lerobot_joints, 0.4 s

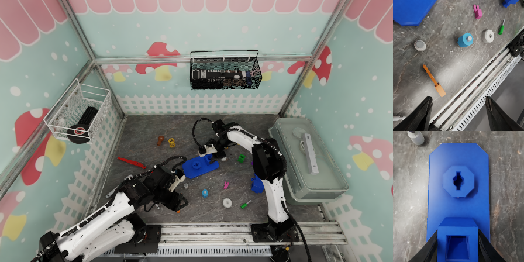R joints 26 129 103 -61 -31 -85, 360 -31 50, -18 46 -87, 93 38 1, 44. L joints -44 50 39 -52 20 -16, 114 119 124, 9 -56 -83, -54 -72 43, 71. Camera -115 47 883, 63 -1 -78, -1 -100 0
{"right_j1.pos": 26.5, "right_j2.pos": 129.1, "right_j3.pos": 102.8, "right_j4.pos": -61.2, "right_j5.pos": -30.8, "right_j6.pos": -85.2, "right_grip.pos": 47, "left_j1.pos": -43.7, "left_j2.pos": 49.6, "left_j3.pos": 38.6, "left_j4.pos": -51.7, "left_j5.pos": 20.4, "left_j6.pos": -15.9, "left_grip.pos": 76}

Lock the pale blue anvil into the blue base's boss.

{"right_j1.pos": 26.0, "right_j2.pos": 128.8, "right_j3.pos": 102.7, "right_j4.pos": -61.9, "right_j5.pos": -30.9, "right_j6.pos": -86.7, "right_grip.pos": 34, "left_j1.pos": -43.7, "left_j2.pos": 49.6, "left_j3.pos": 38.6, "left_j4.pos": -51.7, "left_j5.pos": 20.4, "left_j6.pos": -15.9, "left_grip.pos": 75}
